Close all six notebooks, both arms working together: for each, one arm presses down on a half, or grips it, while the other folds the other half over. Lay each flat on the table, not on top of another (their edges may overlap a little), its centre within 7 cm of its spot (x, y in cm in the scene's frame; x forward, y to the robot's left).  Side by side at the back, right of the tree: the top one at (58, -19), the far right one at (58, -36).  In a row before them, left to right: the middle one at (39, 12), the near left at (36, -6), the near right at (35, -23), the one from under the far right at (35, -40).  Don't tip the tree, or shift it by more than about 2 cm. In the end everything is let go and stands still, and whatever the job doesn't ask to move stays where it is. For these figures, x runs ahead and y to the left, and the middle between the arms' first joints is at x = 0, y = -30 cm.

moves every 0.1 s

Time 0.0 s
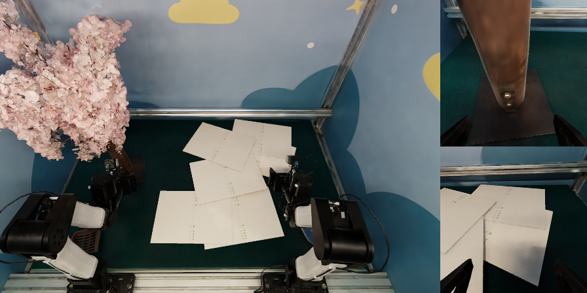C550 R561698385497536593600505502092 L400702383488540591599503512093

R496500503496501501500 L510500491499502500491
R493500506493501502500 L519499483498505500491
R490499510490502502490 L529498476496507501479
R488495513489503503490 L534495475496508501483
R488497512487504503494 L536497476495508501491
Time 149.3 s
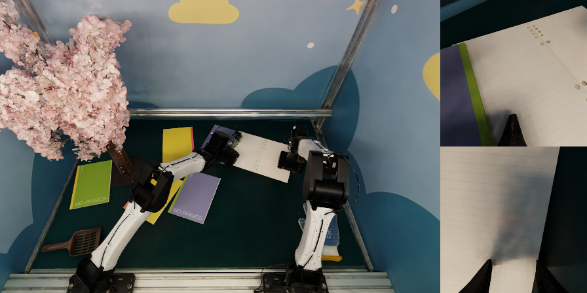C550 R571720401497597526595511470049 L519719421559561553568499426000

R475477517512509515500 L494553481489502508500
R475473517513511520500 L494553481489502508500
R474468515515507525500 L494553481489502508500
R474464514516502529500 L494553481489502508500
R473460512517498531500 L494553481489502508500
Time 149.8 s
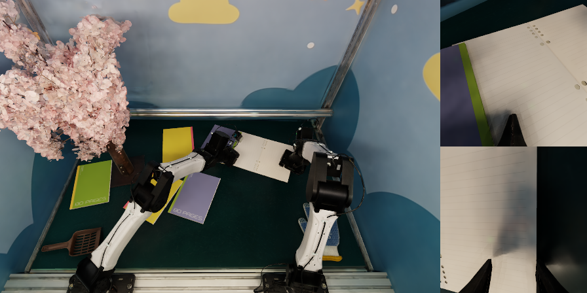C550 R572718401488594533587526458050 L519719421559561553568499426000

R472458511518496531500 L494553481489502508500
R472457510518496530500 L494553481489502508500
R473456510517495528500 L494553481489502508500
R471457512519498522493 L494553481489502508500
R469459513520500515493 L494553481489502508500
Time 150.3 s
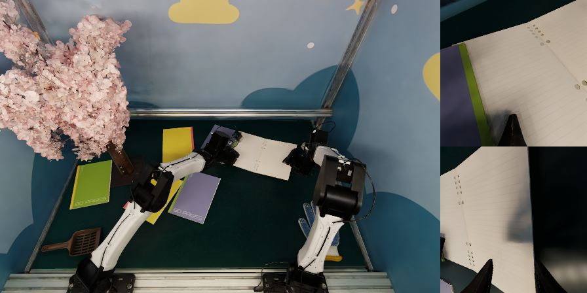C550 R572712401471585545576549457045 L519719421559561553568499426000

R465456516522502509488 L495545485491501506500
R461453519521502506492 L496538489493501505500
R456453521520501500488 L497531493495500504500
R453453524519500496492 L498524496497500502500
R453455523518500492488 L499517500498500501500
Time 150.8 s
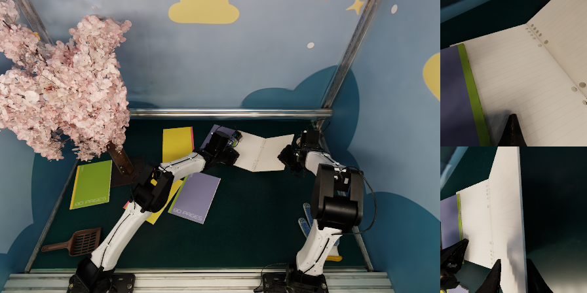C550 R561703404475578558576553462027 L519719422559560554568499427000

R467457521516504487493 L500510504500499500500
R492467515513507489487 L500504503
R507476510511507493490 L500500503
R513483506509505497494 L500498503
R511484506508504498487 L500495503
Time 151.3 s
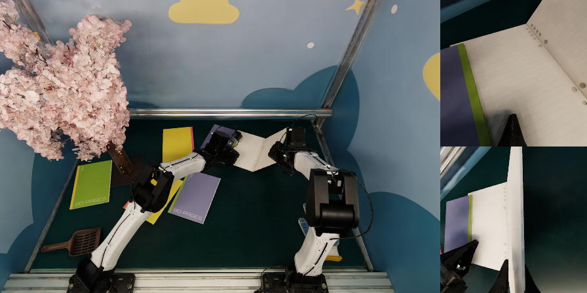C550 R555699405483576563580548464009 L519719422559560554568499427000

R507481507508502499487 L500492503
R505479508508502498496 L500490504
R512485505505504496500 L500487504
R512485505505504496500 L501484504
R512485505505504496500 L501484505
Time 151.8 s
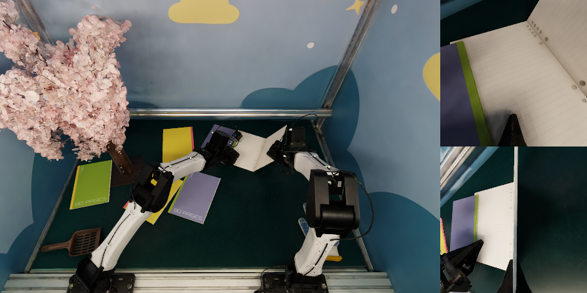C550 R554698406480574564579551466002 L519719421558562553568499427000

R512485505505504496499 L501484505
R512485505505504496499 L502484506503500498500
R512485505505504496499 L502484506503500498500
R511486505505504497499 L501484506503500498500
R509487506505503497499 L501484506503500498500
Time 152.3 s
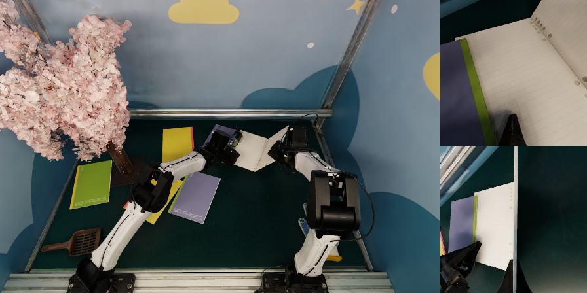C550 R556697406484575565580549464002 L519718421558562552568498427000

R506488507506502498499 L501485506503499498500
R502490507505500499499 L501485506503500498500
R497492507505499501499 L502486505503500498500
R494495506504498502499 L502487505503500498500
R493496505503498502499 L502490503
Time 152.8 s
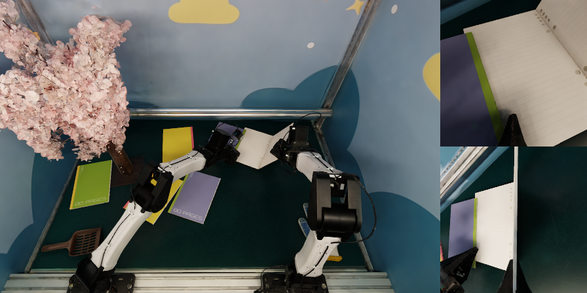C550 R558695407488573568580548463002 L520717422558562553568499427000

R493498503502498502499 L501492502
R493499501501498502499 L501493502
R494501500 L501493502
R495501499 L502493501
R496502499 L502494501
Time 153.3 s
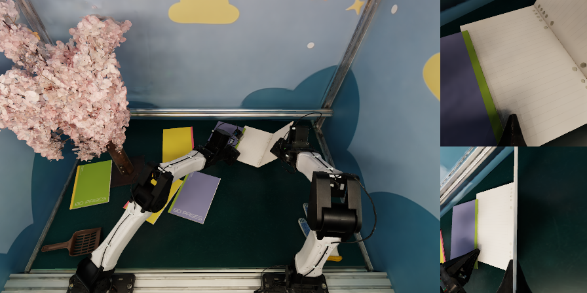C550 R558694408488571569580549464002 L520716422559561553568499427000

R497502498 L501494501
R497502498 L500495501
R497502498 L500496500
R497502498 L500496500
R498501499 L500497500
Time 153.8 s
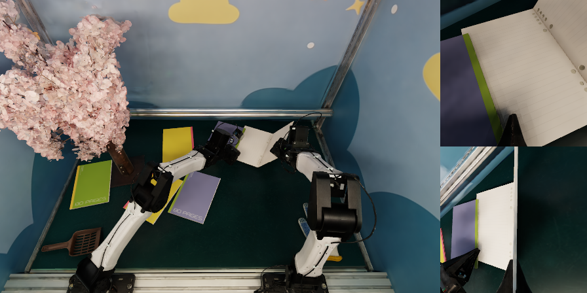C550 R558694408488571569579549464002 L520716422559560554568499427000

R498501499 L500497500
R498501499
R498501499
R498501499
R498501499
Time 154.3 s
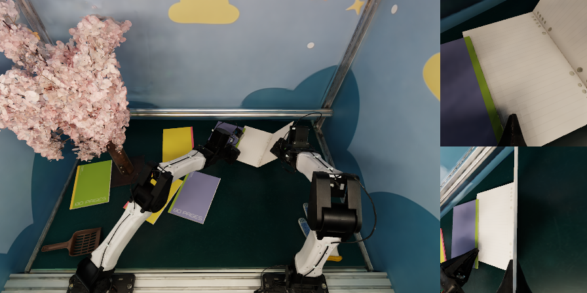C550 R558694408487571569579549464002 L520715422559560554568499427000

R498501499
R496490501494496501499 L498497495499503500500
R493478504489493502499 L497493491499507500500
R502467501489494499499 L495488482499513500500
R512470493489495496499 L493486477500518500500
R516494485489498495499 L493493482500515500500
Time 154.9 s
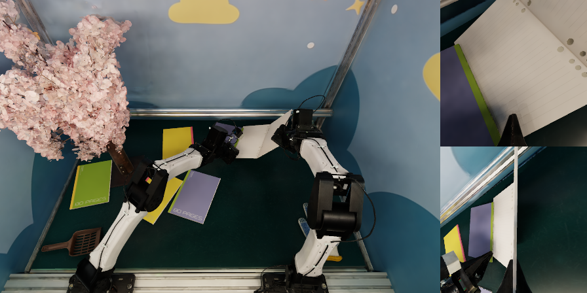C550 R556680411482573566581550468002 L519709418564560548560498420000

R515512469488500493499 L495497484500515500500
R511519458490500492499 L496501483499515500500
R508518453492499492499 L496505480498516500500
R501515451494499493499 L495505478498517500500
R495515454495499493499 L494503478499517500500
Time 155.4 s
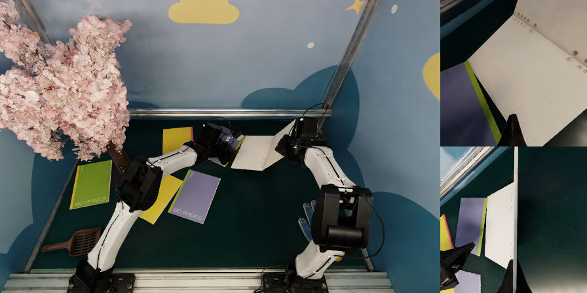C550 R559683397485578561583543465002 L518705413572558537547499412000

R490518453494499493499 L493504477498517500500
R491515467495499494499 L494506482498513501500
R491516468495499495499 L495508481498513501500
R490518464495500495499 L494511479497514501500
R487520456495499495499 L492512476496516501500
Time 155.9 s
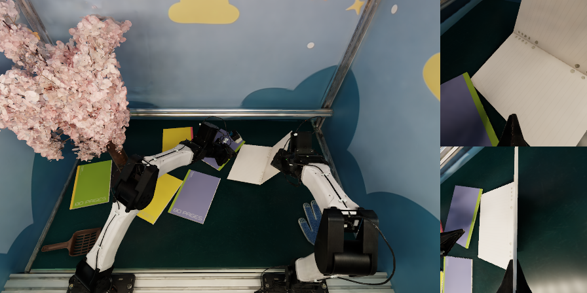C550 R554686383488579560586538466002 L517704408577557527533500406000

R490514466495500496499 L493511481496513501500
R490513468496500496499 L492511480497513501500
R489516467495501496499 L492512478497514500500
R485520458495501495499 L492513475497516500500
R490515469495501496499 L493512480496513500500
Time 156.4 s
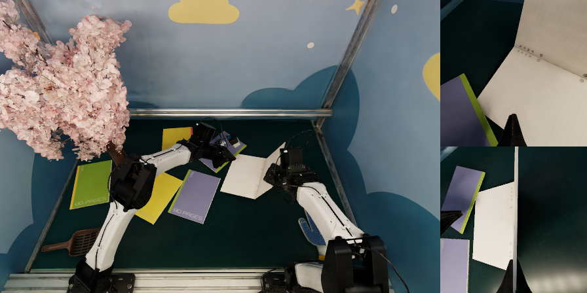C550 R546689370488580559588536469002 L515704403581557516520500402000

R492513469495502496499 L492514479496513500500
R492514467495503495499 L492516477496514501500
R487517457495502494499 L491517474496516501500
R493514467495502494499 L492516478496513501500
R499512473495504494499 L491520475496515500500
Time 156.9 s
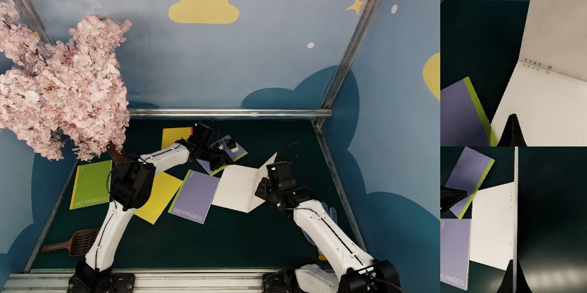C550 R538691359487580558589535471002 L514706398582557506506501400000

R502512478495505494499 L489524471495518500500
R503513477495505494499 L487531466495522500500
R504513479495504494499 L486538463494524500500
R500512488493504487499 L487541465494522500500
R494512495490504480499 L489543468493520501500
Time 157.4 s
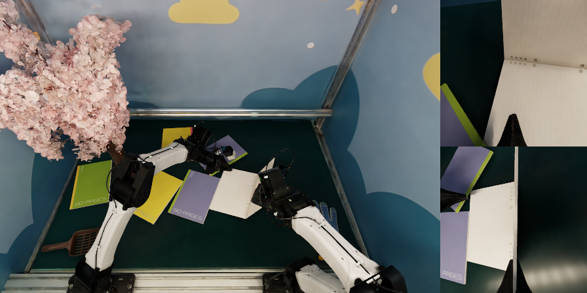C550 R535692353492582556591529470002 L511708390582556489484504401000

R493511500489504476499 L491545475491514501500
R495506504491505477499 L493543481491509501500
R500503503494505481499 L492543484490505502500
R503504502495505485499 L492543486490503503500
R504504501497504484514 L491543487490502504500
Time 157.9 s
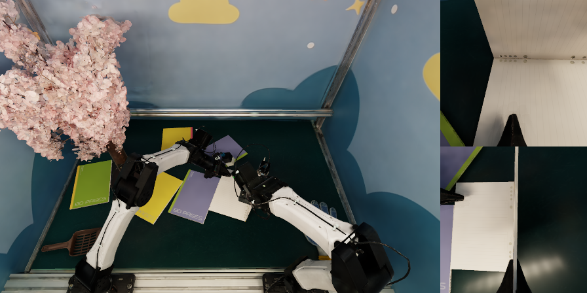C550 R529693355510587549595507469002 L510713388581556483476505403000

R503504501498504482507 L491543486489501504500
R503503501499504479508 L490542486489501505500
R508502501500505476500 L490543487489501505500
R511500502500505473510 L490541487489501505500
R512499502501504470507 L490540487489501505500
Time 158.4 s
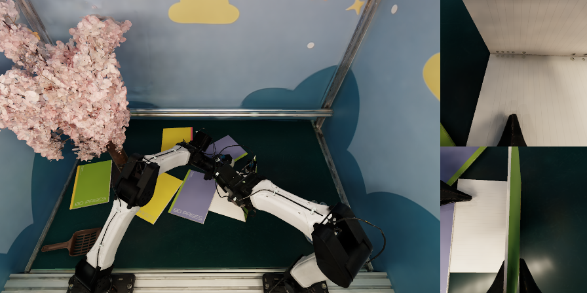C550 R522694356521585549595493470016 L510716387580557482476503403000

R511498503501504468511 L490536488490501505500
R512497502501503467508 L491534488490500504500
R504500505506502471518 L491534489490500504500
R498502507511501475514 L491534489490500504500
R492508509515499479518 L492531489491500504500
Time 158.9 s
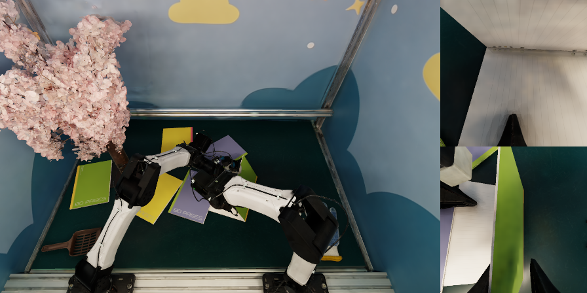C550 R515696358538576553592474471041 L509719387580557480476501403000

R489511512518499481510 L493523490493500503500
R488516515519498483506 L494523491494500505500
R486519517520498484500 L494523491495500506500
R489522516517499486500 L494522492495500506500
R492524515513500488500 L494522492495499507500
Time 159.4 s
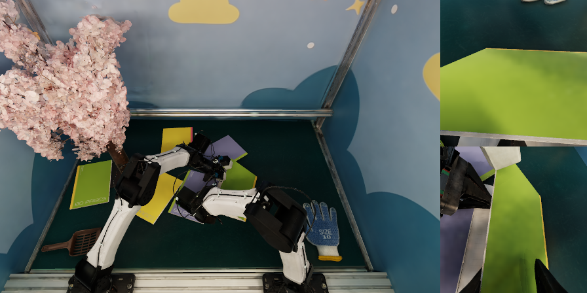C550 R505707361541563566591470472049 L509719386582554479475500403000

R497522513510501490500 L496510494496500505500
R501520511508502491500 L499497495497500503500
R500510504506502491500 L497494496498500503500
R498502497505502490500 L495491496498500503500
R494496488505501490500 L486489500498500503500
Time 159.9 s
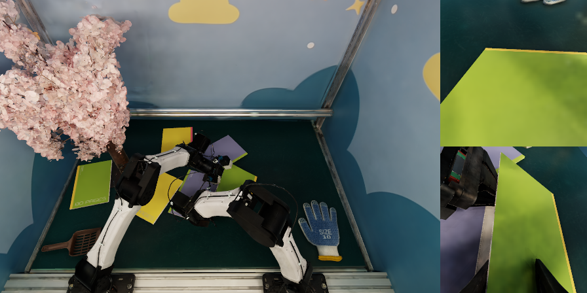C550 R500713363542560568591472469049 L509719386581554478474499403000

R491495480504501490500 L477486503498500503500
R496493477503501489500 L471484507
R506492480501502487500 L469482510
R515492485501503486500 L472480512
R518494490501503486500 L479480510503499501500
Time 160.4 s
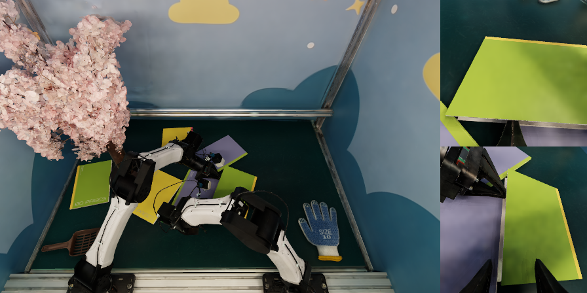C550 R492709356540559570592476469049 L500718387581554475474494404000

R518494492500502486500 L487482508504500501500
R517493492500501486500 L495482507505500501500
R516491493500500487500 L499482506505500501500
R516490494500500487500 L500482507505500500500
R515489495501500487500 L500482507505500500500
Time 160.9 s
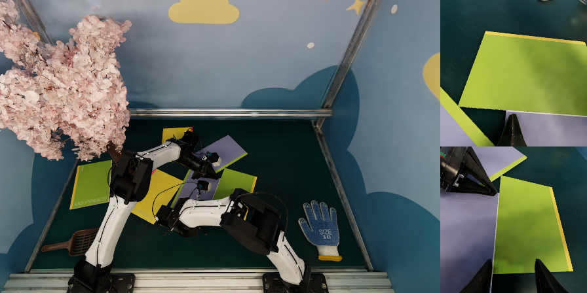C550 R493708353542559569591473468049 L497718387580554474474492404000

R514486495501500488500 L501482507506500500500
R514486496501500489500 L501482507506500499500
R514488497501500489500 L502482507505500498500
R515489498501500489500 L502482506505500498500
R514489499502500490500 L503483505504500497500
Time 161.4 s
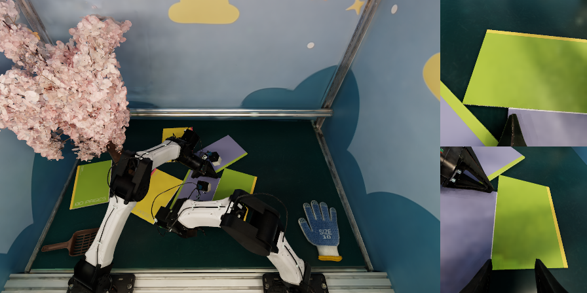C550 R493707352543559569590472468049 L497717388579556476475494403000

R513489500502500490500 L503485503503500497500
R513489500502499490500 L502491502
R513489500502499490500 L502497500
R512490501502499490500
R510491501502499491500 L501501499
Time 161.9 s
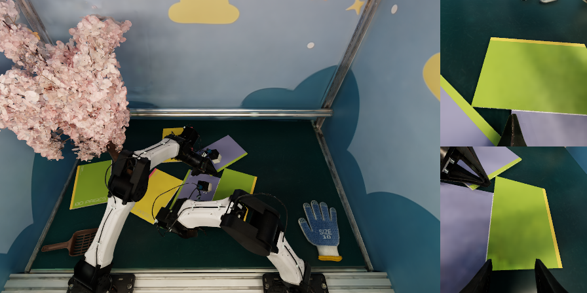C550 R495706352545557569589469468049 L497713389580556477475497403000

R508493501502499493500 L501501499
R505496501501500495500 L501502499
R503499500 L501502499
L501502498
R501503500 L500502498
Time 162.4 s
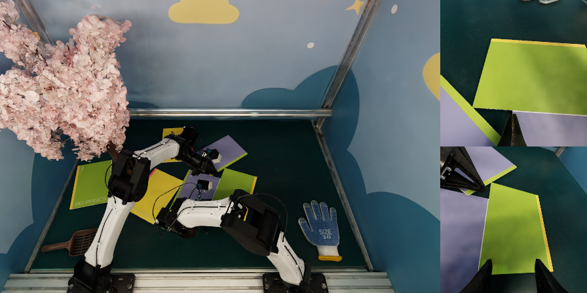C550 R496703352547553570588465467049 L497713389580555477474497403000

R500504500 L500502498
R500504500 L500503498
R500504500 L500503498
R500504500 L499503499
R500504500 L499503499
R500504500 L499504499
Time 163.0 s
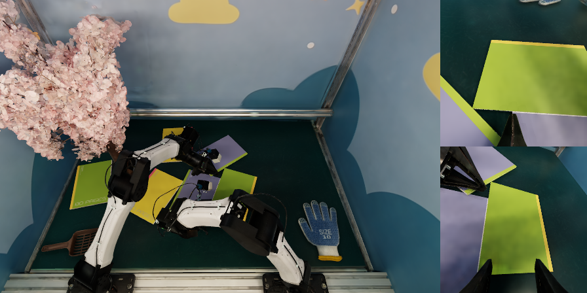C550 R496704352548553570588464467049 L497713389580555477474497403000

R500503500 L499503499
L499503499
L499503499
L499503499
L499503499
L499503499
R502498500499498502500 L494500495499496502514
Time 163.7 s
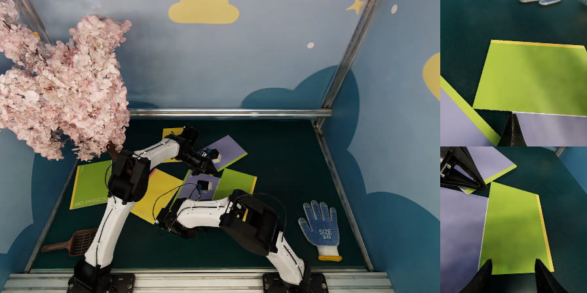C550 R496704352547553570588465467049 L497713389580555477474497403001

R505496500498497502500 L488497492498492503507
R510491500496494504500 L479487487499485504507
R512483500495493506500 L475469493504480504500
R512478502495492509500 L473460498507476505509
R510479503494491509500 L474460504509474505507
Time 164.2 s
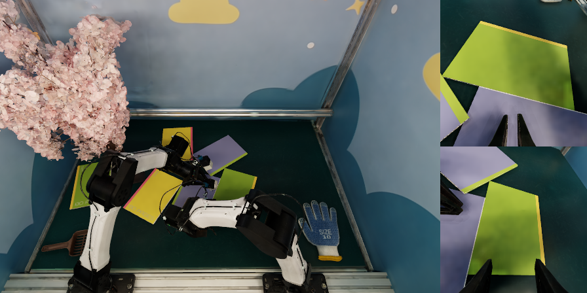C550 R501701352541558570591467474049 L487712378580559485493485401013

R510484502494490508500 L473467504507473506510
R509487502493489507500 L471474501505472507506
R509488502493489507500 L470476501505472507510
R508487502493489508500 L468476500505472508507
R508488501494488508500 L467476500505472508510
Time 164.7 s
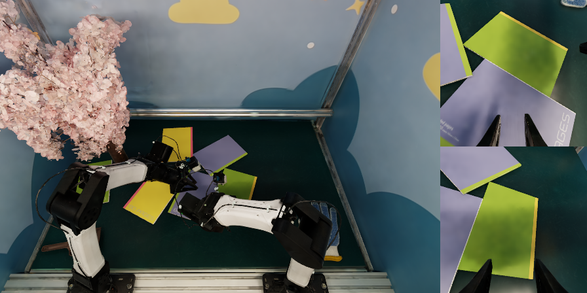C550 R507696353530566569595472485049 L475704370575566507523484404028

R507488501494488508500 L466476500505471508507
R507489501494488508500 L465478498504471508510
R506489501494488508500 L464480497503471508507
R506490501494487509500 L463481497503470508510
R506491500494487509500 L461483494502470509507
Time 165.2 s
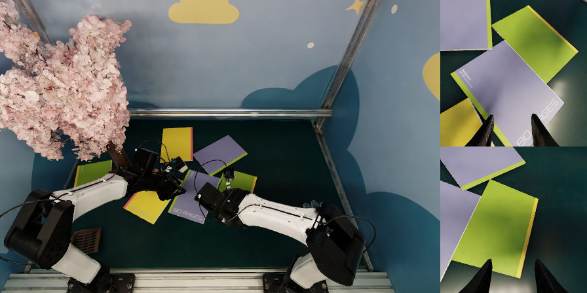C550 R513693353518573566598478497049 L462697364563572528552487416044

R506491500494487509500 L460485492501470509506
R504491500495487509500 L459486490500470509500
R504492500495486509500 L459488489499470509500
R504492500495486509500 L458490487499470510500
R504492500495486510500 L457491486499470510500
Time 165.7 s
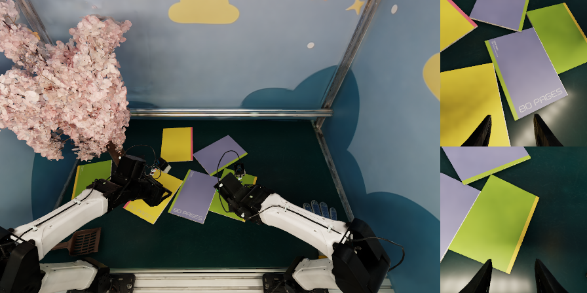C550 R520690353506579561599486508049 L449692358545578544577490438048

R502492500496486510500 L459493485499472510500
R498494499498488508500 L467495490500478509500
R495495499499488508500 L470497492500480508500
R495495500499489507500 L473497493500482508500
R496494501500490508500 L474496494501483507500
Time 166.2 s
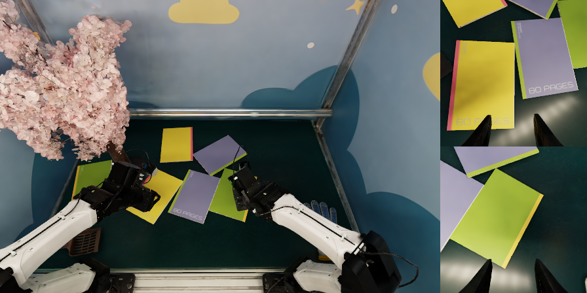C550 R523690353497583556598492517049 L439690352530583548590493457048

R497492501501492507500 L477494495502486506500
R495492500501492507500 L481494498503488506500
R494493500501493506500 L483494499504490506500
R495494501501494506500 L484494500504490505500
R496493501502494506500 L485493500504490505500
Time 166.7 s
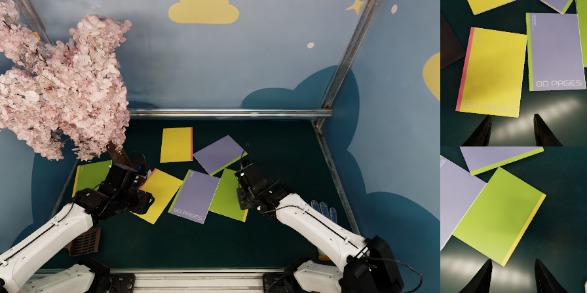C550 R524690353492584553598496521049 L435690349522585549594495467048

R497493500502494506500 L485493500504491505500
R497492500502494506500 L486493501504491505500
R495493500502495505500 L488493503505493504500
R494494500502496504500 L491492505506495504500
R494494500502496504500 L493492506506496504500
